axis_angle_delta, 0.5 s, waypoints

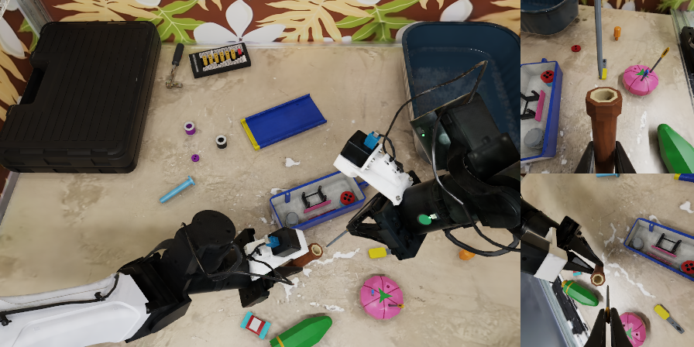R 213 -84 189, 6 59 -81, 76 -55 -35, 5. L 191 1 81, 23 -83 -50, -96 -26 0, 18. Camera 18 24 703, 47 5 -88, 3 -100 -4

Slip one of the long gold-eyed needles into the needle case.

right position: -0.5 0.8 0.9; rotation: 0.94 0.15 0.32 3.1; gripper: 0.0
left position: 0.0 0.0 0.0; gripper: 0.5
